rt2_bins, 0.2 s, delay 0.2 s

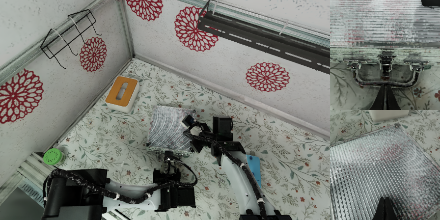R 431 55 76, 9 77 -63, 99 -11 0, 0. L 293 65 23, 71 30 -64, 38 -92 -1, 4. Camera 154 -3 764, 42 24 -87, 49 -87 -1

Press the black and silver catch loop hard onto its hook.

0 128 127 128 128 128 128 255 128 128 128 128 128 128 246
